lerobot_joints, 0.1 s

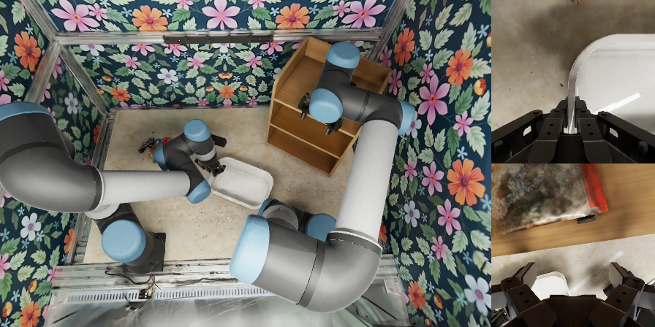R joints -204 -116 115 -89 -90 18, 334 -307 325, 0 0 -100, -67 -74 0, 85. L joints -237 -89 139 -143 -96 -32, 293 52 66, -6 -9 -99, -42 -90 11, 6. Camera -193 -49 1085, 46 -3 -89, -4 -100 1
{"right_j1.pos": -204.2, "right_j2.pos": -115.9, "right_j3.pos": 114.9, "right_j4.pos": -89.0, "right_j5.pos": -89.9, "right_j6.pos": 17.9, "right_grip.pos": 100, "left_j1.pos": -237.2, "left_j2.pos": -89.0, "left_j3.pos": 139.1, "left_j4.pos": -143.1, "left_j5.pos": -95.6, "left_j6.pos": -32.2, "left_grip.pos": 7}

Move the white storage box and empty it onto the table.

{"right_j1.pos": -204.2, "right_j2.pos": -115.9, "right_j3.pos": 114.9, "right_j4.pos": -89.0, "right_j5.pos": -89.9, "right_j6.pos": 17.9, "right_grip.pos": 100, "left_j1.pos": -237.1, "left_j2.pos": -87.3, "left_j3.pos": 139.6, "left_j4.pos": -145.4, "left_j5.pos": -95.5, "left_j6.pos": -32.2, "left_grip.pos": 0}
